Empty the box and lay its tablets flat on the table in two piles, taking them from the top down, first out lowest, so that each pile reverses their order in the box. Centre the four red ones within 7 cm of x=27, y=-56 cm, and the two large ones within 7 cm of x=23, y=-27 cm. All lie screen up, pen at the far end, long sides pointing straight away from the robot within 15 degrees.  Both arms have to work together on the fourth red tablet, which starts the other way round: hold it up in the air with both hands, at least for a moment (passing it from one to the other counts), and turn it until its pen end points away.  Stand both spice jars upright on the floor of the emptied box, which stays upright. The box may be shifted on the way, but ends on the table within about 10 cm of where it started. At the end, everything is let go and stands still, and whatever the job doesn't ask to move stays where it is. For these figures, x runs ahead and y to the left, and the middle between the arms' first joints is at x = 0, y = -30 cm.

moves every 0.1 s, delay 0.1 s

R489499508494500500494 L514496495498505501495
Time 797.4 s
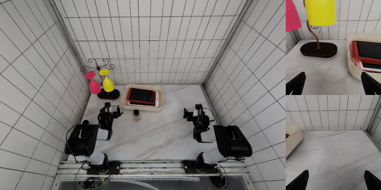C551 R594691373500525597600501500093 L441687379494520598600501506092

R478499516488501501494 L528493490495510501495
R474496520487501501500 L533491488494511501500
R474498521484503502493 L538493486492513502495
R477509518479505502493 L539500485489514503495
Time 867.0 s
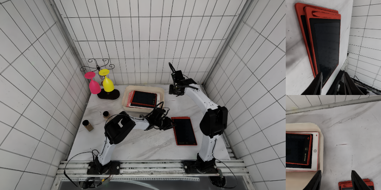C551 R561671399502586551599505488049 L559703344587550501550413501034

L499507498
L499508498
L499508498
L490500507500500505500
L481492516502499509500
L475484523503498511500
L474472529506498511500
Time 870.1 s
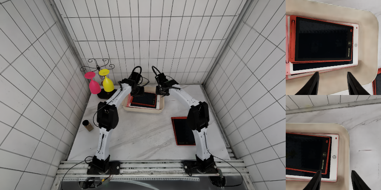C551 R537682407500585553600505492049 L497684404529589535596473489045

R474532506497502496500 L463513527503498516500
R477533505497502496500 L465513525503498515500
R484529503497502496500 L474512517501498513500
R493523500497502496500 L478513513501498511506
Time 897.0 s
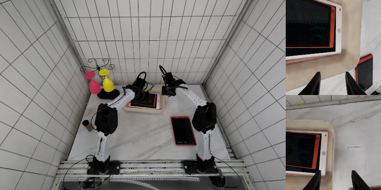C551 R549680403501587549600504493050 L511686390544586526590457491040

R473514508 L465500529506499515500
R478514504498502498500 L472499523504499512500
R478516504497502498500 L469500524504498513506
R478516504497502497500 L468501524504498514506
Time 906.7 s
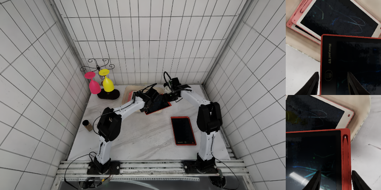C551 R547693394468590530591519538050 L504693379494590544588484545046

R462490482501484516500 L536481508513499483500
R463489483501485516500 L537479510513499483500
R464492481500485516500 L538482509513499483500
R466492480499486516500 L538481509512500483500
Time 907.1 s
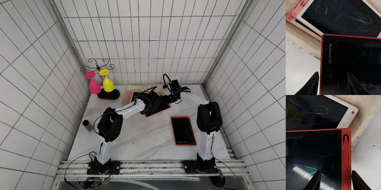C551 R546696394466589531589519542050 L504697377492589544586484548046

R466494479498486515500 L538482509512500483500
R467497477497486515500 L538482510512501483500
R467499476495486514500 L538483509511501483500
R468501474494487513500 L538485508510501483500
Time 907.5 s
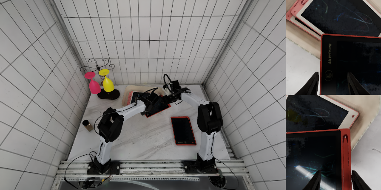C551 R546696395464587534588519544050 L505698377492588546586483549046

R468501473493487513500 L538485508510502483500
R468501472493487513500 L538485508509502483500
R468500472492487513500 L538485507509502483500
R468500471492488512500 L537485507508503483500
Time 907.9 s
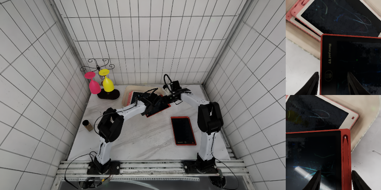C551 R546697395463586535587519545050 L505698377492588547585482549046

R468499471492488512500 L537484507508503483500
R468499471492488512500 L537484507508503483500
R468499471492488512500 L537484507508503483500
R468499471492488512500 L537484507508503483500
R468499468492488512500 L537484504508503484500
R467499466492488512500 L537484502508503484500
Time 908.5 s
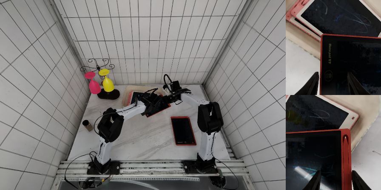C551 R546697395463586535587519545050 L505698377492587548585481549046

R467499463491488512500 L537485499507503484500
R467499461491488512500 L536484497507503483500
R477499468492490509500 L525489491504502487500
R487499476493492507500 L514493486501502491500
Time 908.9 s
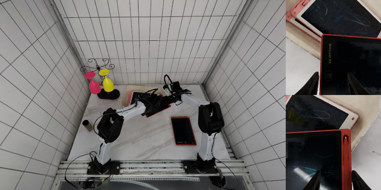C551 R546697395463585536587519545050 L505698377492587549585480549046

R497499484494495505500 L503496483498501495500
R507500491496497502500 L491497481497499499500
R508480494497498502500 L490478483497499499500
R507460496498497502500 L490458485
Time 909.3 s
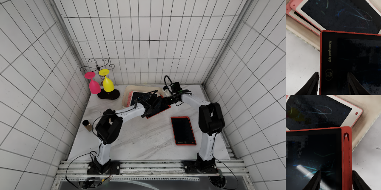C551 R546698392461586533586521546050 L505699373494588548585479549046

R509457495498502509500 L491450487499501495500
R511461493498505516500 L492447490501503490500
R513474484495509521500 L490454488501506487500
R513481481494511524500 L488462489500507487500
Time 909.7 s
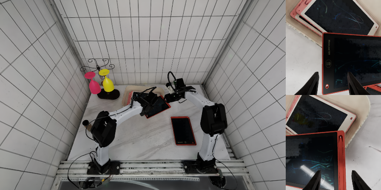C551 R550689393458585533587527542050 L504687372501588548584473547046

R508483482495511525500 L489470487499508487500
R505480485497512527500 L493472487499509486500
R504477487499512527500 L495470488500510485500
R504477487500512528500 L496467489501510484500
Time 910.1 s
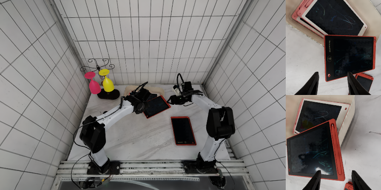C551 R557689386446577533584549523050 L500677369516587547582462543046

R504478488500512527500 L496465489502510483500
R504480488500512527500 L497466487502510483500
R503483488501512527500 L497466486502511483500
R502485488501512527500 L497467486502511483500
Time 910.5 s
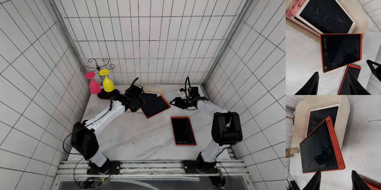C551 R560689382437568538575565509050 L497669368531583546578450538046

R501488489502512527500 L497467486503511483500
R500488492502512527500 L497467485503511483500
R499490495503512527500 L498466484503511483504
R498490497503512526500 L498465484503511483500
